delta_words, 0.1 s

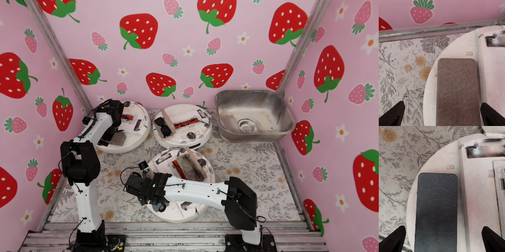R -136 778 321, -16 85 50, 88 -12 47, 96. L -431 781 592, -58 80 17, 17 -9 98, 96. Camera 908, 1 76 65, 100 -1 0

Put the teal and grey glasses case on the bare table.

R left 9 up 5 near 4 cw 1 L right 4 up 2 away 7 tipnear 1 tipright 1
